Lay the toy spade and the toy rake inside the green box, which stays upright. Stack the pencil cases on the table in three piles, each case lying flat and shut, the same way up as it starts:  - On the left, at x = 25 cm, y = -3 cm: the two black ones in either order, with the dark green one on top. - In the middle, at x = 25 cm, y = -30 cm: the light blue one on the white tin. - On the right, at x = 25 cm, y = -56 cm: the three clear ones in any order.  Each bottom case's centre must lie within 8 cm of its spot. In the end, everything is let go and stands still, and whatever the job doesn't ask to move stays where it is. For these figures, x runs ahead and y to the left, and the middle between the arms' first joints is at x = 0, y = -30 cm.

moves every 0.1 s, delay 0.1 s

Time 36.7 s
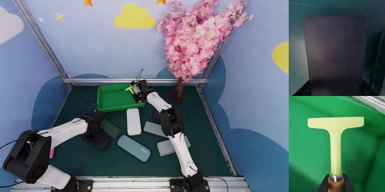C549 R485694414456573553577500564022 L423702333477597512551501586068

R501505499
R501507498
R501506498
R501506498
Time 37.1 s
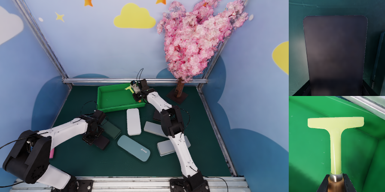C549 R485693414456572553577500564022 L423702333477597512551501586068

R500503499
R500502500
hold
hold
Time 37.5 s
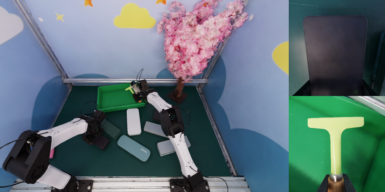C549 R485694414456573553577500564022 L423702333477597512551501586068

R505508504500501500490 L498508504
R510514508501502500490 L494516508502500499490
R510515506500502500518 L494516505501500499525
R508516503498501499518 L495512501499500500525
R507504502498501499516 L498498502499501500519
R505495501 L499491500
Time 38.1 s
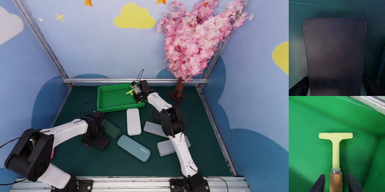C549 R486695415456572554577500564038 L422705334477597513550501587091

R501486497498501499500 L498482498
R498481494497502499500 L498474498498501500500
R503474491496509498500 L497461501502507501500
R510463491497515498500 L495452503504512503500
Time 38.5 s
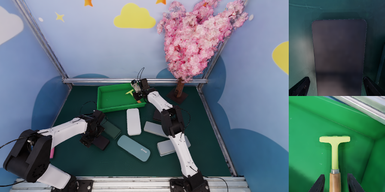C549 R486691415456572554578500562039 L422701333476597510550503586091

R522461487498520498500 L482456503507516504500
R533463485498523498500 L469464504509519506500
R533478487498520498500 L469477502507516506500
R538492490498521498540 L465488501506517508467
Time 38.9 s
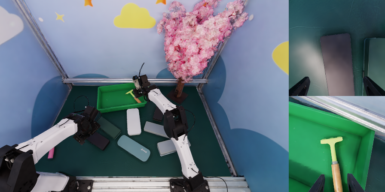C549 R490678412464572560587501550039 L417688333477595521560497580091

R543503491497522498540 L463494504507519509467
R541508492497520498534 L464496506508518508482
R543503492499521498514 L462493507509519508500
R544499491500521498507 L462491509510521508500
